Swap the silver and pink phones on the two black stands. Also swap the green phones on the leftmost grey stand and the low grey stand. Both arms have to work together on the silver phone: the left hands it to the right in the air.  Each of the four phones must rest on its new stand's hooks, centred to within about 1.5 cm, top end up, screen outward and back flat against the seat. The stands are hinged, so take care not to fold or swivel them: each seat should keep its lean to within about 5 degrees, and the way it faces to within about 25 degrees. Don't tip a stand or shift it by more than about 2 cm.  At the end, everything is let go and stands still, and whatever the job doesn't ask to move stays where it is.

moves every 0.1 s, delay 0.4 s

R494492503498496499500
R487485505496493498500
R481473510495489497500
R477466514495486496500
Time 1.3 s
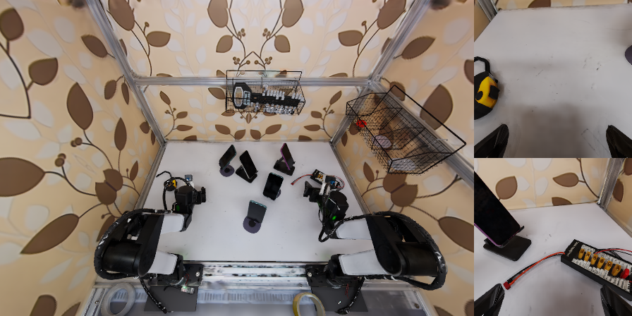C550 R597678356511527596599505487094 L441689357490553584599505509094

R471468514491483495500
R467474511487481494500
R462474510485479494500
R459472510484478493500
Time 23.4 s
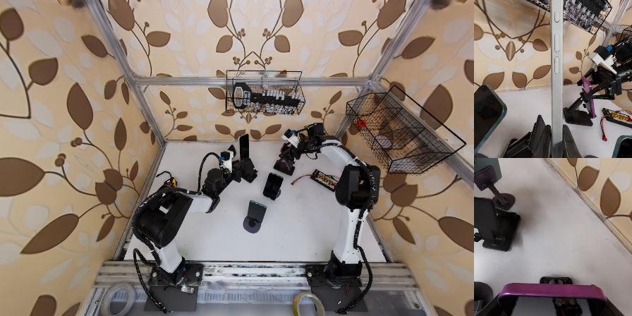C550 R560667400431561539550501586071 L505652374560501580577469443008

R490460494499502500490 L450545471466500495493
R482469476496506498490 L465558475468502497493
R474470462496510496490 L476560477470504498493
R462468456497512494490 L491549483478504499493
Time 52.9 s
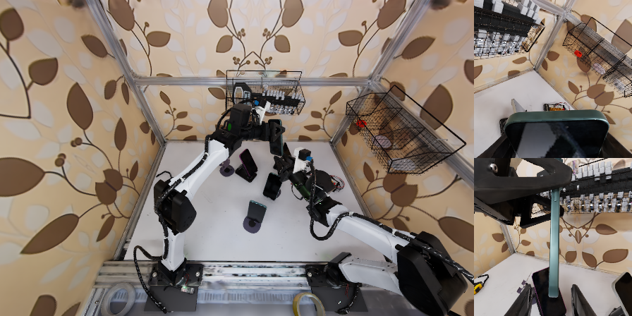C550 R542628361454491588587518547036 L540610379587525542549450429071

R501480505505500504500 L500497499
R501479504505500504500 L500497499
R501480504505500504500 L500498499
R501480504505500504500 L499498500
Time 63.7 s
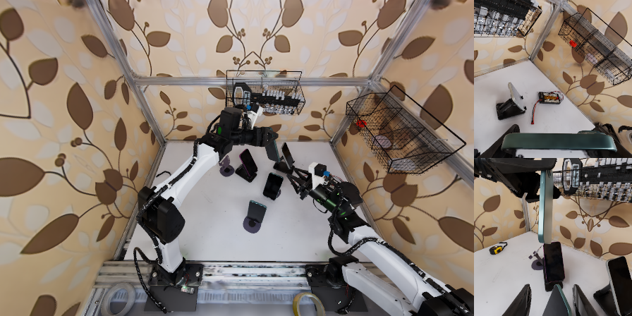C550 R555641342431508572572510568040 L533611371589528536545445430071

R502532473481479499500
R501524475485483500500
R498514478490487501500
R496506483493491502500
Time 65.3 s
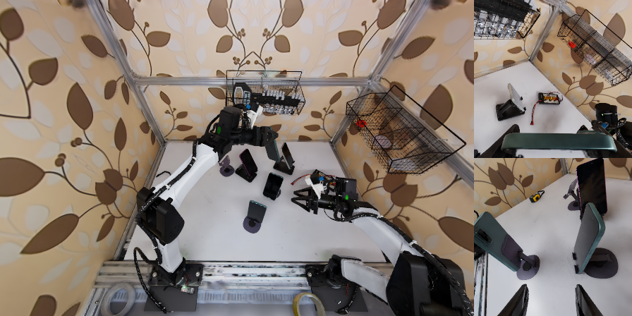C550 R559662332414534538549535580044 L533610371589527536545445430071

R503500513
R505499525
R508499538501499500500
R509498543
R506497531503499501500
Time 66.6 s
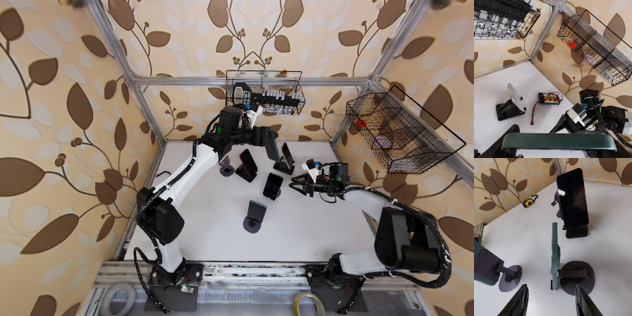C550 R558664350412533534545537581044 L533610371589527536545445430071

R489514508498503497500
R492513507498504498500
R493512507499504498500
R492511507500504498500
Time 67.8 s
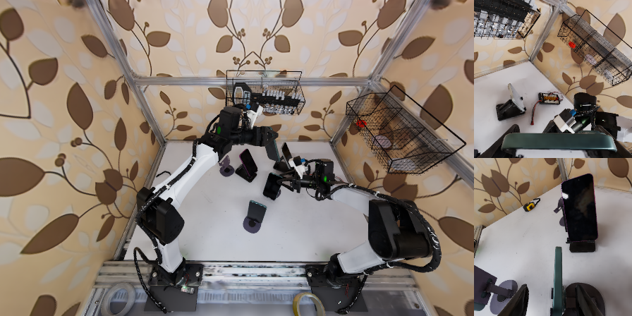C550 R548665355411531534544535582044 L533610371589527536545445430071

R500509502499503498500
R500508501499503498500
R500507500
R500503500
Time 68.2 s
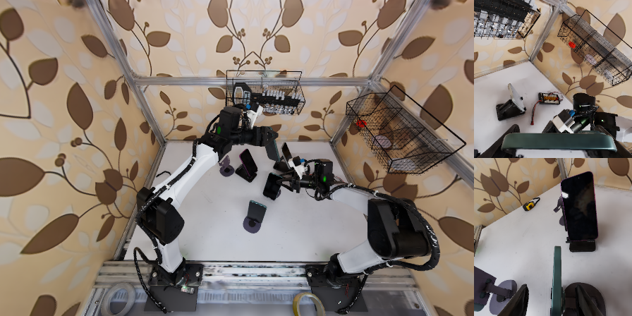C550 R548666355412532534545535582044 L533610371589527536545445430071

hold
hold
hold
hold
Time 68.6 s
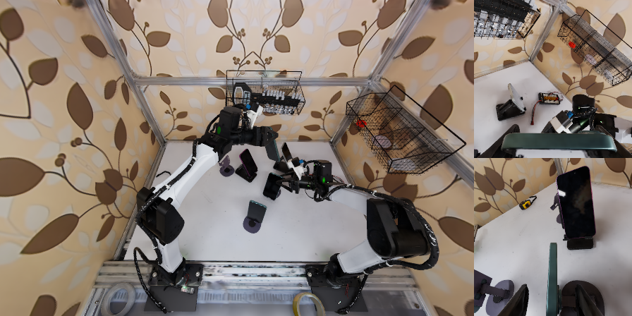C550 R548668356413534536547536581044 L533610371589527536545445430071

R499500498500500500481
R499499498500500500481
R499499498500500500463
R500497500501500500474
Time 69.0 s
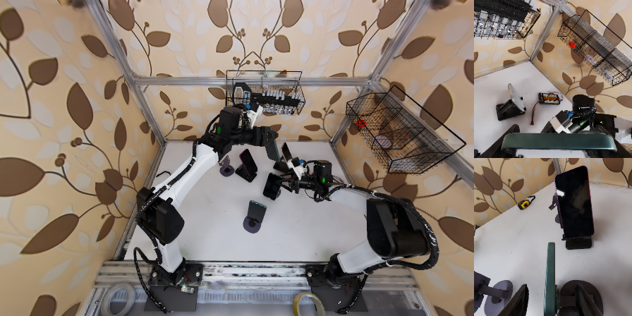C550 R548668356413534537548535580040 L533610371589527536545445430071

R500497500501500500490
R500497500501499500489
R500497500501499500489
R501491501 L502507495500499504490
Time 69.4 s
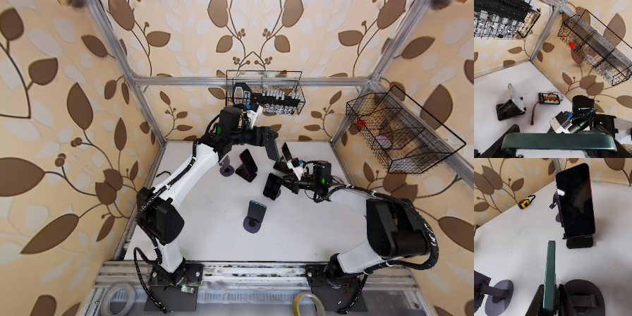C550 R547668355413534536548536580011 L533610371589527536545445430071

R503485503501500500490 L504514489501499507490
R502474502 L509528478502498514490
R501464502 L513539467502498520490
R501449504502501501490 L513547460502497525490
R500439506502502502490 L511549459504496527490
R505433520498506504490 L507551461504495529490
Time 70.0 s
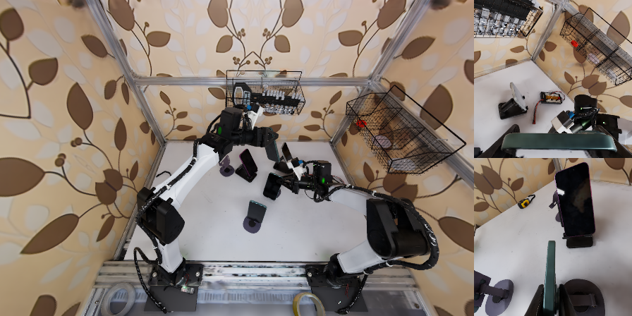C550 R548668355414535536548537579011 L534613370587531538549448430071

R508432533494509505490 L504554463505494530490
R510442551493510505490 L503555465505493530490
R509456563492509504490 L501556465505493530490
R510475566490509503490 L500552468505493529490
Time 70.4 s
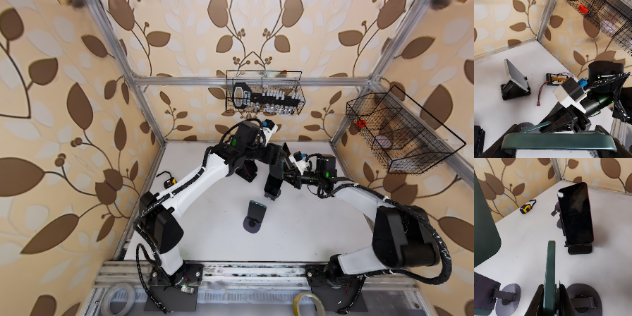C550 R548654357414535538550537579011 L542627356578550538559462429071

R510484563489508503490 L499552472504493528490
R508484547492506502490 L496549482503493525490
R507481536496505502490 L494546489501493522490
R506484519498503502490 L491532497501493516490
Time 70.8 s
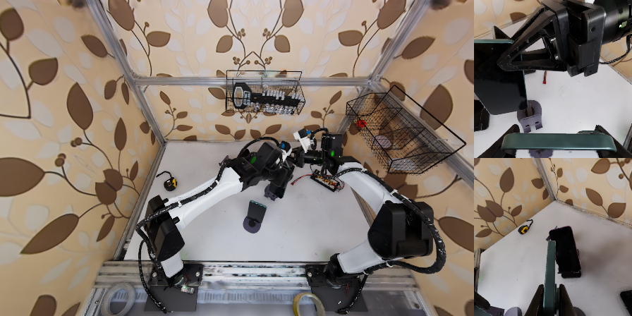C550 R549638376416533544554541573011 L547639342562566542568482429071

R505488509 L490518501501494510490
R505491505 L492508503501495506490
R504492505 L494506502500496504490
R504490505 L495506501500497504490
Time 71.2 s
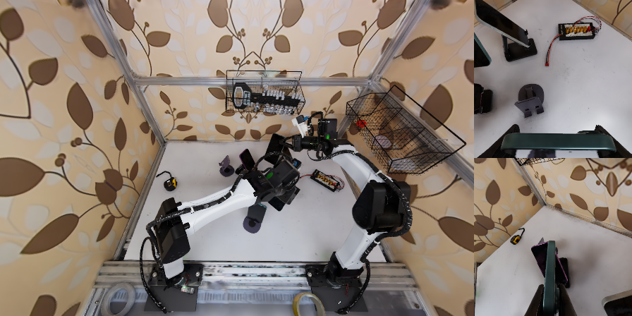C550 R550635389418535545557547567011 L547651335547576546571498430071

R504490506 L496507500500497504490
R504490505 L496507500500498503490
R502493503 L498507500
R500497501 L499506500
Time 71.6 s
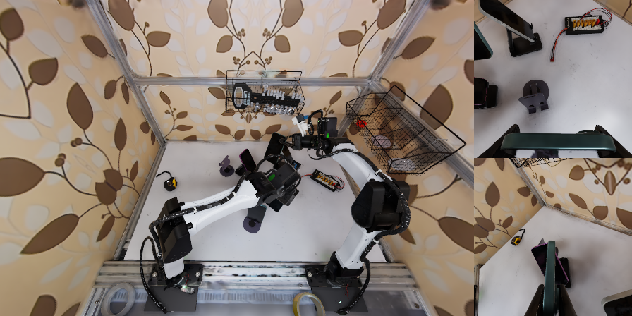C550 R550635389418536545557549566011 L546651336545576547573500431071

L499505500
L499504499
R498499499 L499502499
R498498499
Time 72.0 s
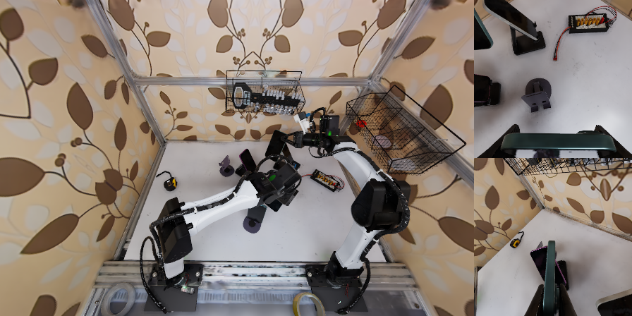C550 R552633390419535547558548566011 L546652336543576548574501433071

R499498499
R499498499
R499498499
R499498499
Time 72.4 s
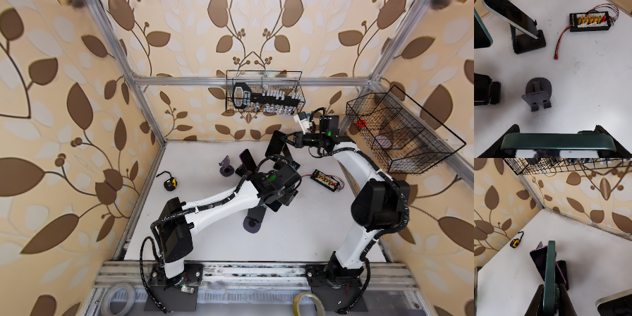C550 R552634390418535546558548566011 L546652336542577548574502433071

hold
hold
hold
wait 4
L501501509501498499490
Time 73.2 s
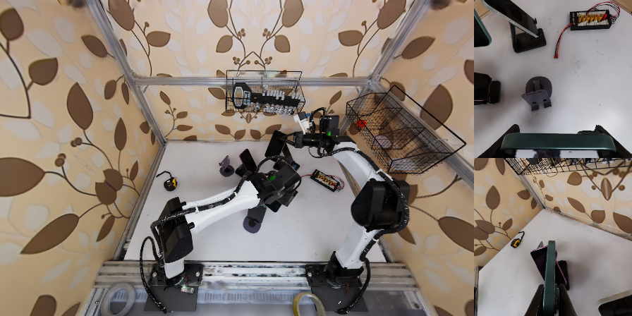C550 R551633390418534546558548566011 L545653336542577548574502433071

L500504517502495497490
L501507528505491496490
L503511537507489494490
L503513545508486493490
L503513548508485493490
L505510547509485492490
L506508546510486491490
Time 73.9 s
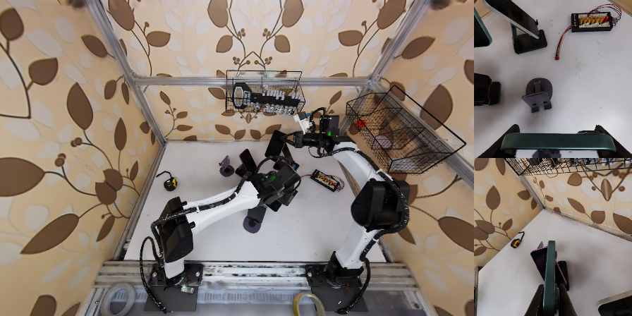C550 R551633390418534546558548566011 L546654339542575551576502435071

L507509540509489492490
L506512536507491493490
L505515527505494495490
L504517520504495496490
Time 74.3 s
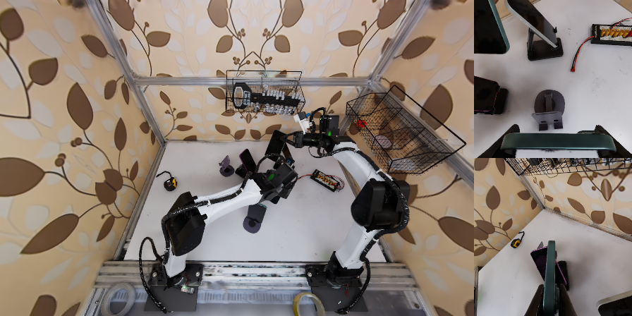C550 R551633390418534546558548566011 L546660351538570560584502445071

L502511514503496497490
L502509509503497497490
L501507507503498497490
L501508505503498497490
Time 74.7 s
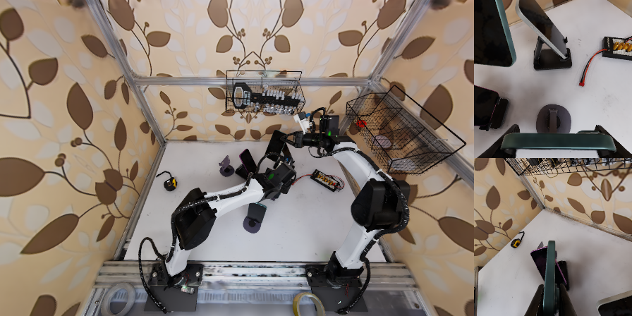C550 R551633390418534546558548566011 L548666357537567565587501450071

L501505505502498497490
L501502506503498497490
L501501506503498497490
L500504506503498497490
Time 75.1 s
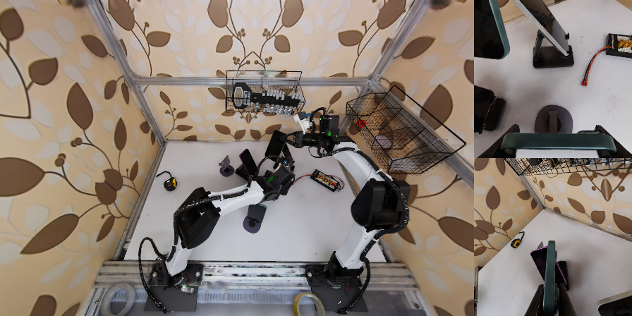C550 R551633390418534546558548566011 L547670357536567565587501450071

L500504505502498498490
L500502505502498498490
L499502505502498499490
L500501505502498498490
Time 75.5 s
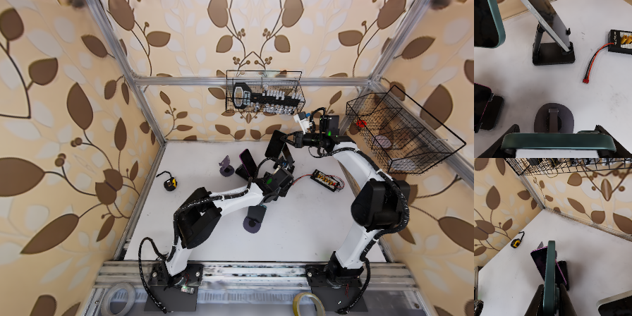C550 R551633390418534546558548566011 L547672357536566566587501451071

L500499505502498498490
L501498505502498498490
L500499505
L500498505
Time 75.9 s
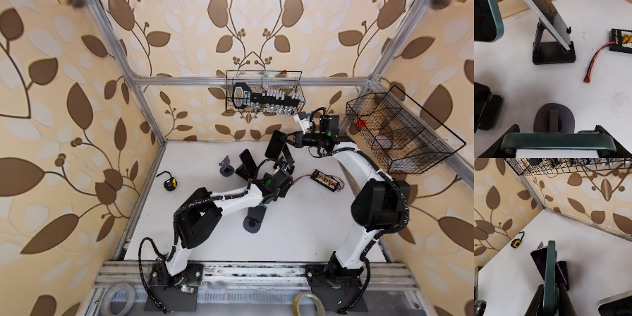C550 R551633390418534546558548566011 L547673357537566566587501451071

L500499504
L500500503
L500501502
hold
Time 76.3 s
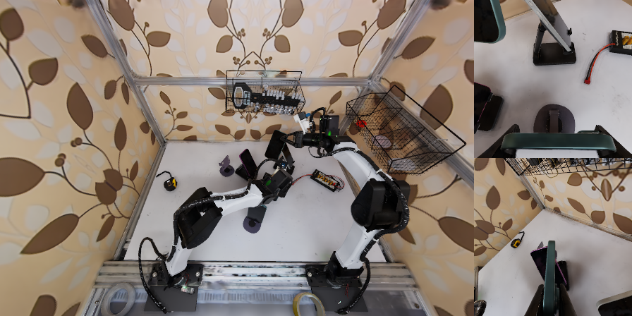C550 R551633390418534546558548566011 L547673358537565567587500452071

L500502500
L500502500
hold
hold
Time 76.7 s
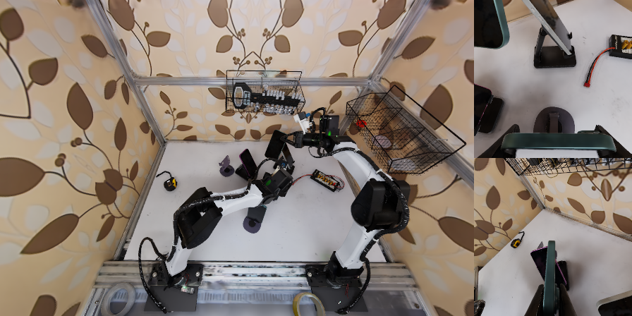C550 R551633390418534546558548566011 L547672358537563568588500452071

hold
hold
hold
L500500500500500500524
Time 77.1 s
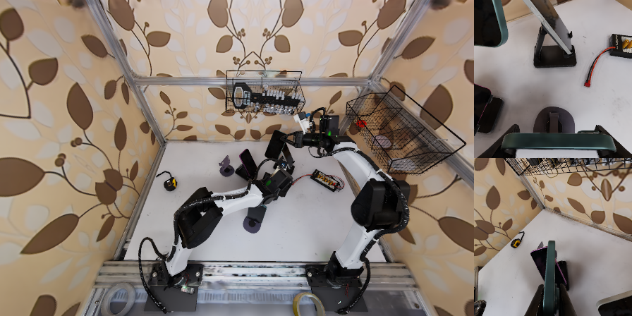C550 R551633390418534546558548566011 L547673358537564568588500452071

L500500500500500500524
L500500499499500500518
L499502499
L499502499
L499502498
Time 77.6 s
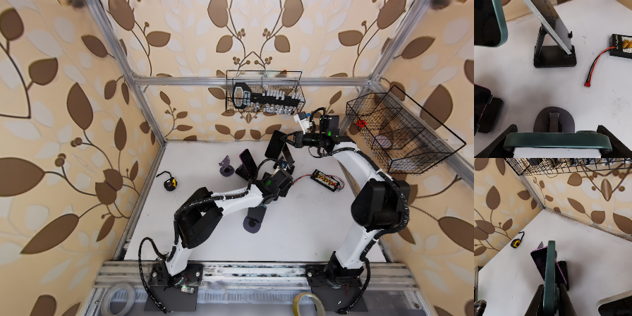C550 R551633390418534546558548566011 L547672358537563568588500452092

L495494490
L490486482
L484473477500501501500
L479459473
L478439496507504496500
L475430519510506493500
L472442539514510491500
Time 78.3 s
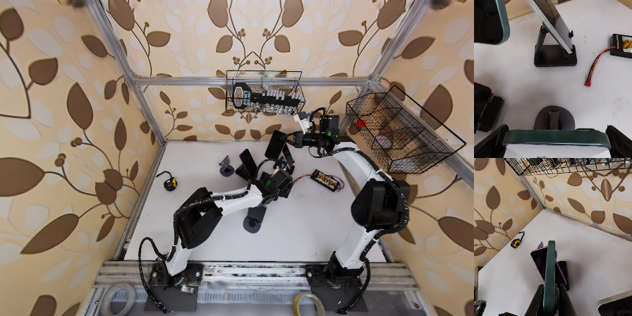C550 R551633390418534546558548566011 L546672356536565567588500453093

L471453553517513489500
L481465545517514490500
L493469531516515491500
L504472512513514493500
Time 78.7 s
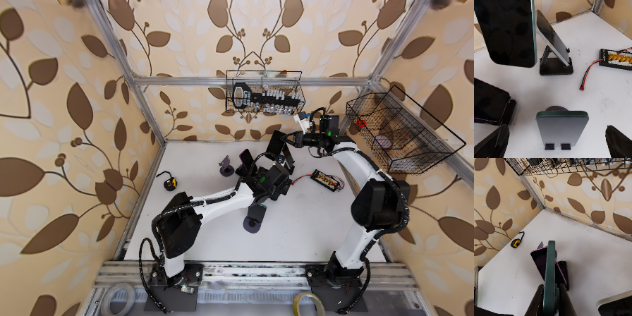C550 R551633390418534546558548566011 L539653359542557571587497450093

L511478500510512495500
L509485495506509497500
L506488495505506498500
L504490496504505498500
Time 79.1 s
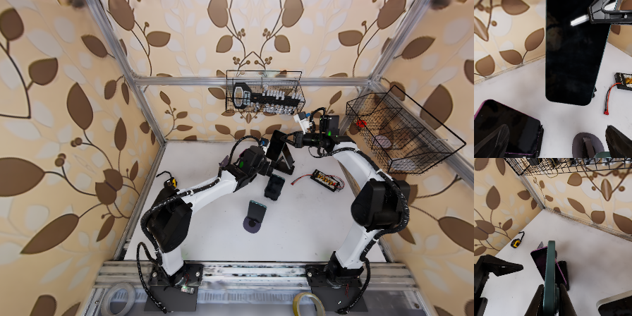C550 R551633390418534546558548566011 L531647375551544574583497445093

L504490496504504498500
L502491497503503499500
L501490497503502499500
L500491498
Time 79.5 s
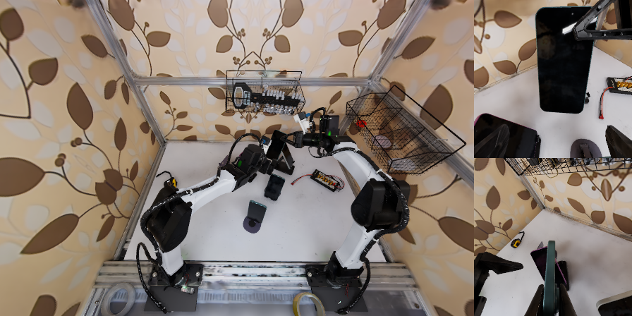C550 R551633390418534546558548566011 L533646374554542573581497441093

L499492499
L499496500
hold
L500502500
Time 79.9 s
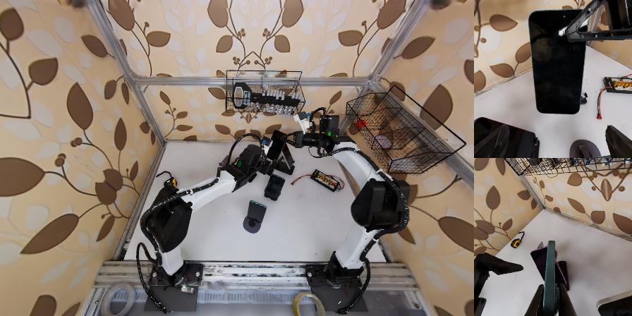C550 R551633390418534546558548566011 L533645374556540572579498439093

L500502500
L500502500
L500502500
L499502500
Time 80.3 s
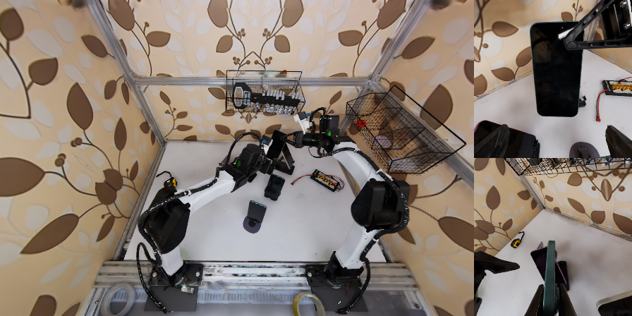C550 R551633390418534546558548566011 L533643374557539573579498439093

L499502500
L500502500
L500502500
L500502500
L507506508
L514509515498501500500
L519512522
L522515525
L517515517
L514513516
L512511515
L513509516
L510511513
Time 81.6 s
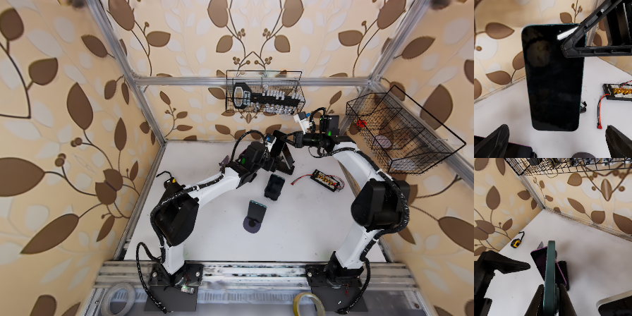C550 R551633390418534546558548566011 L539646379558539572579498438093

L508512512
L507511511
L508510512
L508511512
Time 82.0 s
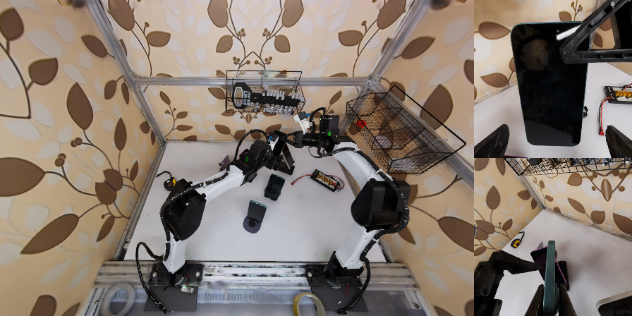C550 R551633390418534546558548566011 L542647382558538572578498438093

L507512512
L505512510
L504511508
L502510507
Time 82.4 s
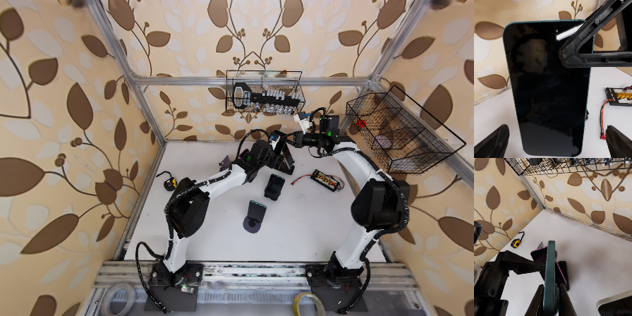C550 R551633390418534546558548566011 L544648384558538572578498438093

L502508507
L502508506
L502508507
L501509505
